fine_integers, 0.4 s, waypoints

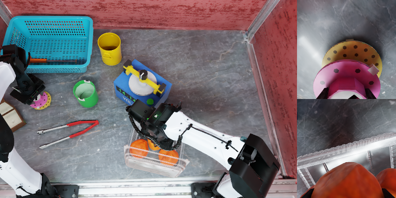R 189 -77 67, 0 -5 -100, -46 -89 4, 65. L 356 391 57, 1 5 -100, 85 -52 -2, 36. Camera 13 2 851, 39 -6 -92, -2 -100 6
18860,-7690,6716,30085,-7371,226,6549,35566,39062,5692,-27090,-15119,-538,3595

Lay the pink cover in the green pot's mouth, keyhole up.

19051,-7924,10317,30196,-7287,353,6264,35787,39003,7499,-27149,-15131,-966,3306
